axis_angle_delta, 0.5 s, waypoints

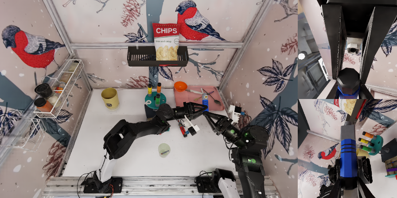R 221 -212 356, 75 66 4, 27 -24 -93, 23. L 255 -206 362, -6 -92 39, 20 -39 -90, 26. Camera -131 57 885, 65 0 -76, 0 -100 0

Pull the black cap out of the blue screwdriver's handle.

right position: -2.0 0.4 -0.7; rotation: 0.48 -0.35 0.81 1.4; gripper: 0.0
left position: 0.5 0.1 0.2; rotation: -0.31 0.16 0.94 1.9; gripper: 0.0
